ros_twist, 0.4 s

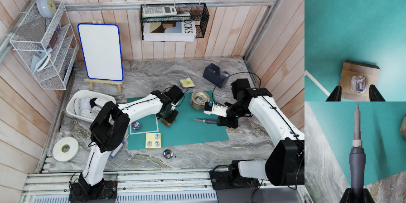R 225 -271 122, 11 26 -96, 93 -38 0, 15. L 315 -50 42, 23 -18 -96, -64 -77 -1, 37. Camera -141 43 871, 56 -2 -83, -7 -100 -2

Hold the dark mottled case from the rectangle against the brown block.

right_twist: {linear: {x: 0.000, y: 0.000, z: 0.000}, angular: {x: 0.00, y: 0.00, z: 0.00}}
right_gripper: {position: 0.000}
left_twist: {linear: {x: 0.000, y: 0.000, z: -0.006}, angular: {x: -0.01, y: 0.01, z: 0.01}}
left_gripper: {position: 0.036}
